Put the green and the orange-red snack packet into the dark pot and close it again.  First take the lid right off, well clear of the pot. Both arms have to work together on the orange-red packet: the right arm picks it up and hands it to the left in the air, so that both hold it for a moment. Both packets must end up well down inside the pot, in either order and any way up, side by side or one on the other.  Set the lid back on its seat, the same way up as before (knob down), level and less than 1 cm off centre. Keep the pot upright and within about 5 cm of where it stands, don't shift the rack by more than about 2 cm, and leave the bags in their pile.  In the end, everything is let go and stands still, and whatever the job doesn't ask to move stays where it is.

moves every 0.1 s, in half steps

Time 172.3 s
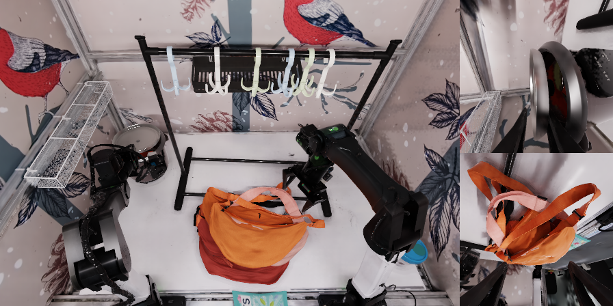C550 R550676349468593481551499414089 L412671397500527596505596473026

R502500491 L505506464
R503500493 L503514461
R503500493 L502516459
R503500493 L502514457
R502500491 L503502444492500500500
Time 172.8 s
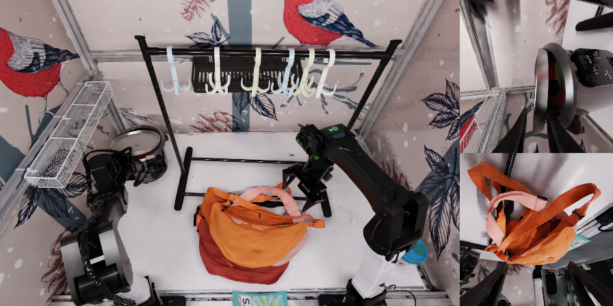C550 R550676349468593481551499414089 L412668391499525597505597475026

R503500493 L503494432486502501500
R502500491 L504482428470502504500
R503500493 L505482430456504504500
R503500493 L506486438446506504500
R503500493 L507502440442506503500
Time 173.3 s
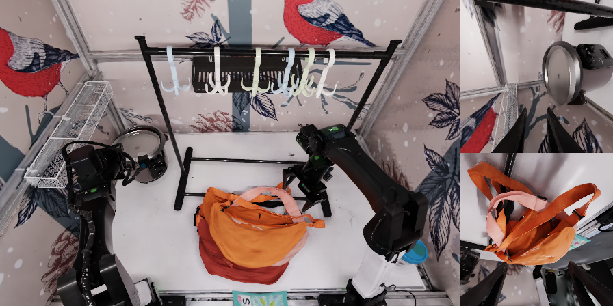C550 R550676349468593481551499414089 L411651381498533594500594467026

R503500493 L509542449447504498500
R503500493 L508568460456502494500
R503500493 L506576470466502494500
R503498493 L502558479477500496500
R503500493 L497544486483500497500
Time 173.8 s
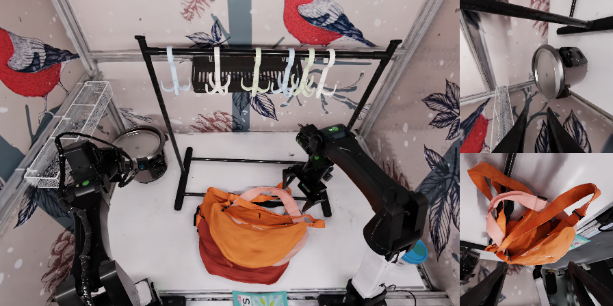C550 R550676349468593481551499414089 L413653376500547588500588453026

R503500493 L496538489485500499500
R503500493 L496532491488498500500
R503500493 L499526496492500500500
R503500493 L498520498
R503500493 L500514500
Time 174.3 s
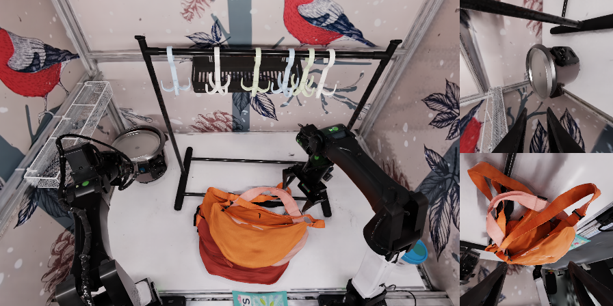C550 R550676349468593481551499414089 L413657375500552586500586448026

R503498493 L500508502
R503500493
R502500491
R503500493
R503500493
R503498493
R503498493
R503500493
R503500493
R503498493
R502500491
R502500491
R503500493
R503500493
R503500493
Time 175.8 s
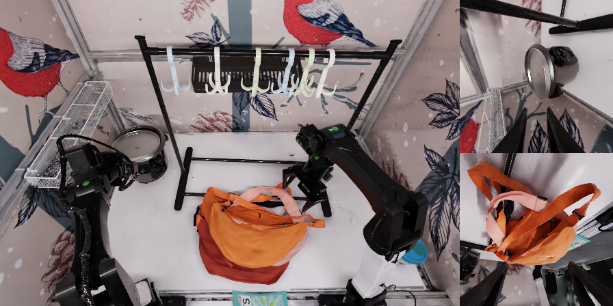C550 R550676349468593481551499414089 L412658375500552585500585448026

R503500493 L496516509508498500489
R503498493 L495534515516498499489
R503500493 L492548524524500499484
R502500491 L492538532535500501490
R503500493 L492512540535502503492
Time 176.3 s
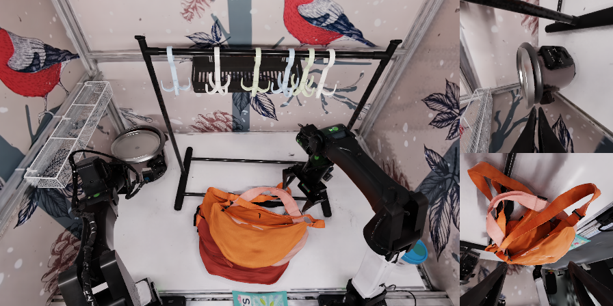C550 R550676349468593481551499414089 L412670376500549587502587451002

R503500493 L492494542531502504500
R503500493 L496476542525502505500
R503500493 L501476536519504504500
R503498493 L501484528513502502500
R503500493 L505490526508502500500
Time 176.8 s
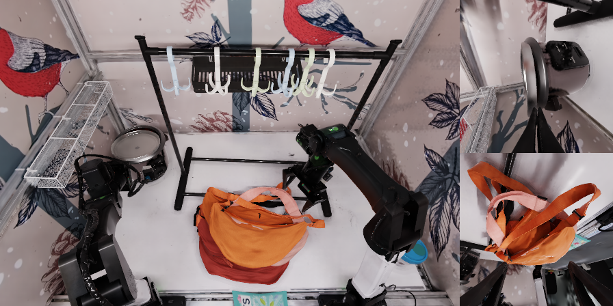C550 R550676349468593481551499414089 L410673382498539592501592461000

R503500493 L505490524506502501500
R503500493 L504488522506502501500
R503500493 L500488522
R503500493 L500484522506500501500
R503500493 L500484522506500501500
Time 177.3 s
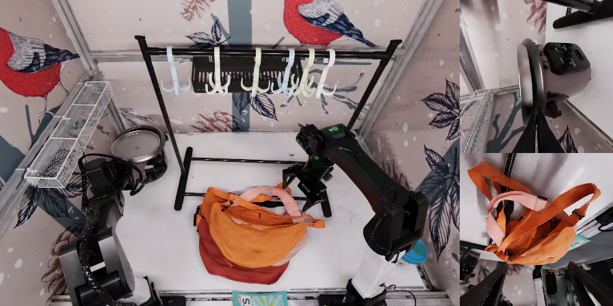C550 R550676349468593481551499414089 L410676385500539592502592461000

R502498491 L501480524507500503500
R503500493 L499478525507500503500
R503498493 L498478523507500503500
R503500493 L498478521507500503500
R503500493 L500480520507500503500
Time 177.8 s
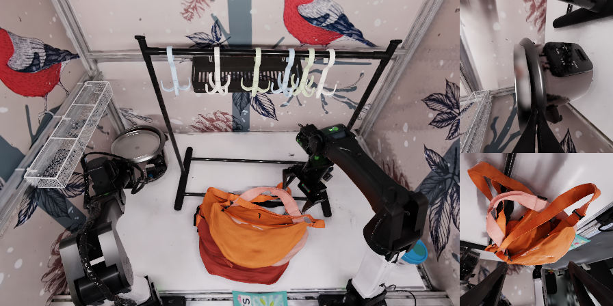C550 R550676349468593481551499414089 L410677387499539592502592461000

R503500493 L500480520507500503500
R503500493 L500478520507500503500
R502500491 L499476518509500502500
R503500493 L499476516507500503500
R503498493 L501476514506500501500
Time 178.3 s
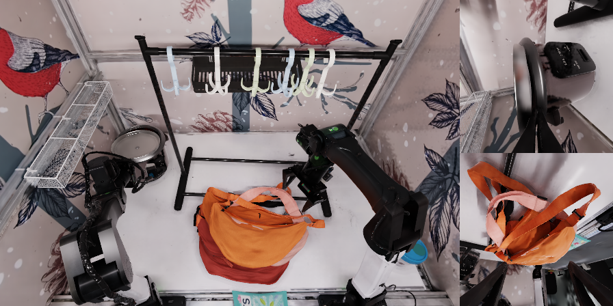C550 R550676349468593480551499414089 L410677388499539592501592461000

R503498493 L501478514
R503498493 L501478514
R503500493 L501478514
R503500493 L500482510
R503498493 L501486506
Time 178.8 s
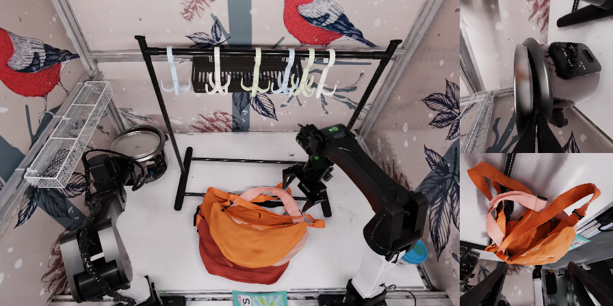C550 R550676349468593480551499414089 L410676390499538593501593462000

R503498493 L500490502
R503498493 L500492502
R502498491 L500492502
R503498493 L500494500
R503500493 L500496500
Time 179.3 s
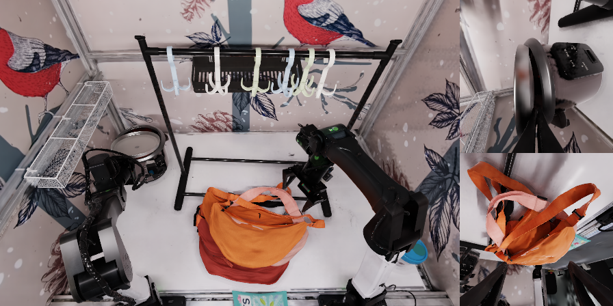C550 R550676349468593480551499414089 L410675390499537593501593463000

R503498493
R503498493
R502500491
R503500493
R503498493
R503498493
R502498491
R503498493
R503500493
R503500493
R503498493
R503498493
R503498493 L499498494
R503500493 L500498490
R502500491 L501498484
R503500493 L501498475
R503500493 L502502467
R503500493 L503508463
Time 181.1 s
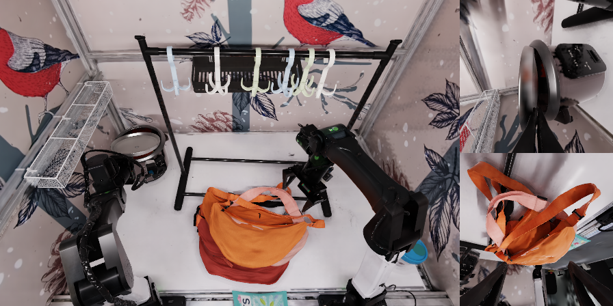C550 R550676349468593480551499414089 L411672388499534594500594466000

R503500493 L503510461
R503500493 L500514457493502497500
R503498493 L504510456489502498500
R502500491 L504510456485504497500
R502500491 L507496460475504497500
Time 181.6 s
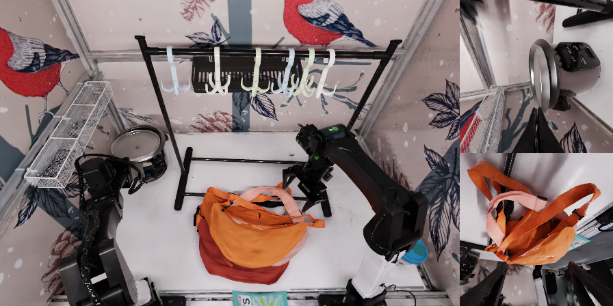C550 R550676349468593480551499414089 L411668382497534594500594466000

R503500493 L505486464467504496500
R503500493 L504476487458504496500
R503500493 L504484499450504495500
R503500493 L505518515442502493500
R503500493 L506558521435500492500
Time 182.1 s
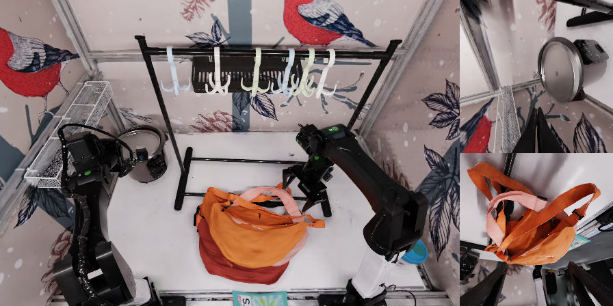C550 R550676349468593480551499414089 L410652386498546589498589454000

R503500493 L507582505443500491500
R503500493 L504584497450500493500
R503500493 L501572496458500496500
R503500493 L502556508465500497500
R503500493 L503550507471502497500
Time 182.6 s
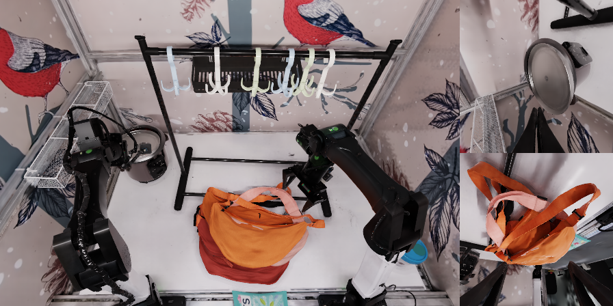C550 R550676349468593480551499414089 L410659390499562579501579438000

R503500493 L502548502473502497500
R503500493 L502546500475502497500
R502500491 L502544502475502499500
R503500493 L505544503475502499500
R503500493 L504544501477502498500
